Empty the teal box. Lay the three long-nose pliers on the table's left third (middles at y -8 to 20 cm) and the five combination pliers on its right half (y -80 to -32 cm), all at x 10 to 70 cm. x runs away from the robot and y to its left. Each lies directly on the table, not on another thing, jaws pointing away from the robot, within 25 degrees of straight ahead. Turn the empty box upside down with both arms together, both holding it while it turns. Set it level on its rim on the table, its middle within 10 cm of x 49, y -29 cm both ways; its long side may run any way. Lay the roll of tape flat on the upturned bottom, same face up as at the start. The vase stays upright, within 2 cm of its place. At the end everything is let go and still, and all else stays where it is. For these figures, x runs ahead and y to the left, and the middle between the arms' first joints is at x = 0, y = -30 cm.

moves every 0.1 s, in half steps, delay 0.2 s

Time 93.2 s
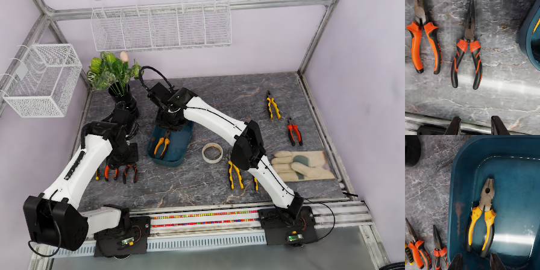C558 R464692379467591526593536489024 L432693339489599512598508520025

R497488510506504502500
R496490506
hold
hold
hold
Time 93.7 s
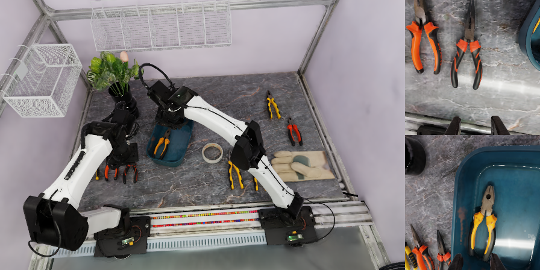C558 R464690381468590530592537488024 L432693339489599512598508520025

hold
hold
R500502498
hold
hold
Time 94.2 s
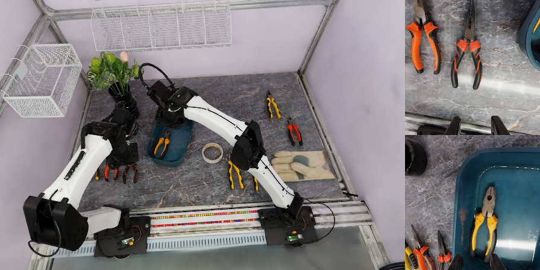C558 R464690382467590530592538488024 L432693339489599512598508520025

hold
R497520484492500498505
R495542472486502493505
R493576450477502489500
R490608431467502482500
R489626433465504480500
R493628442467504478500
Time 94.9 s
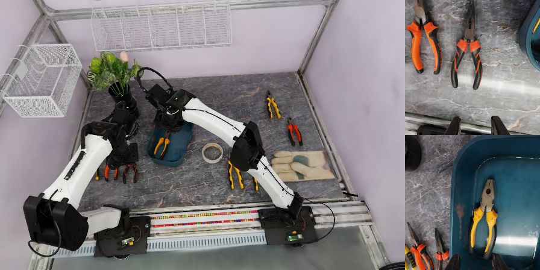C558 R462694378469591527592535486028 L432693339489599512598508520025

R498606466475504483500
R499582484483504487500
R496558498488504493500
R494544502492502498500
R494536504
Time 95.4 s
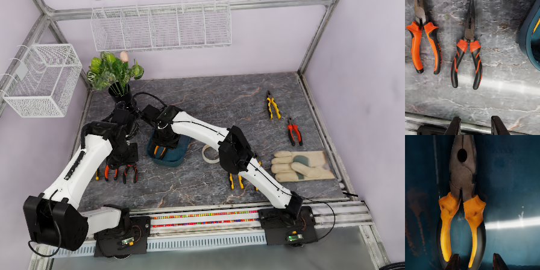C558 R460716370480597513596522480028 L432693339489599512598508520025

R492536506
R494530506
R496520506
R498510504
R498506504
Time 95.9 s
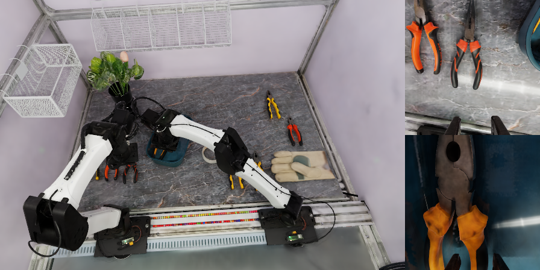C558 R459722370481598511596521480028 L432693339489599512598508520025

R500506504
R500506504
R502506502
R504506500
R504504498
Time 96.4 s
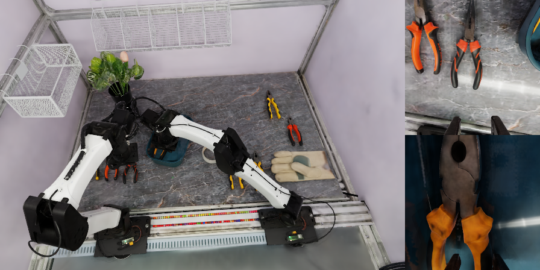C558 R458722370480597511596522480028 L432693339489599512598508520025

R504502498
R504502498
R504502500
R504502500
hold
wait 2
